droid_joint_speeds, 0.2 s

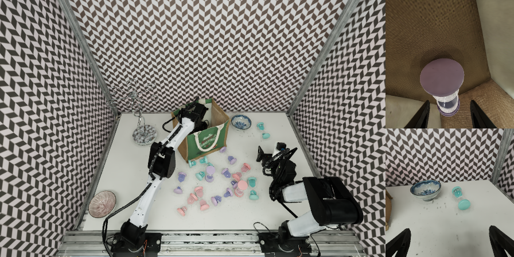R joints 0 89 14 67 3 2, 377 -308 122, 99 -4 -15, -5 -100 -3, 92. L joints -27 150 145 -62 11 -112, 507 7 54, 23 -34 -91, 96 -8 27, 52. Camera -112 62 883, 63 1 -77, 0 -100 -1

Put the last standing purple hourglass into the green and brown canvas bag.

[0.00, 0.00, 0.00, 0.00, 0.00, 0.00, 0.00, 0.00, -0.11, 0.06, 0.04, 0.04, 0.00, 0.43]
